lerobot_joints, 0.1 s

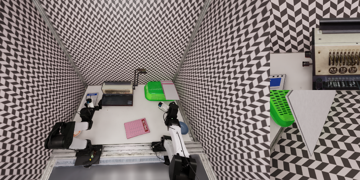R joints -13 45 24 0 16 -84, 287 -417 187, 81 -47 -36, 31 -17 93, 32. L joints 0 83 16 65 6 0, 380 291 165, 99 -9 -5, -9 -100 0, 90. Camera -126 -61 883, 65 -3 -76, -5 -100 0
{"right_j1.pos": -12.8, "right_j2.pos": 45.3, "right_j3.pos": 23.7, "right_j4.pos": 0.3, "right_j5.pos": 15.9, "right_j6.pos": -84.2, "right_grip.pos": 36, "left_j1.pos": 0.0, "left_j2.pos": 83.3, "left_j3.pos": 15.7, "left_j4.pos": 65.1, "left_j5.pos": 5.6, "left_j6.pos": 0.5, "left_grip.pos": 100}

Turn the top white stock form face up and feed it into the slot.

{"right_j1.pos": -13.2, "right_j2.pos": 51.6, "right_j3.pos": 16.8, "right_j4.pos": 18.5, "right_j5.pos": 13.7, "right_j6.pos": -86.3, "right_grip.pos": 40, "left_j1.pos": 0.0, "left_j2.pos": 83.3, "left_j3.pos": 15.7, "left_j4.pos": 65.1, "left_j5.pos": 5.6, "left_j6.pos": 0.5, "left_grip.pos": 100}
